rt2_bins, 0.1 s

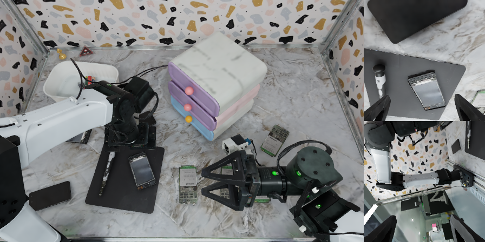R 134 -48 226, -3 100 -4, -26 -4 -97, 71. L 278 150 64, 1 0 -100, 8 -100 0, 89. Camera 7 -5 697, 50 3 -87, 3 -100 -2

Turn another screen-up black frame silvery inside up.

0 128 128 128 128 128 128 50 139 131 127 128 128 100 1
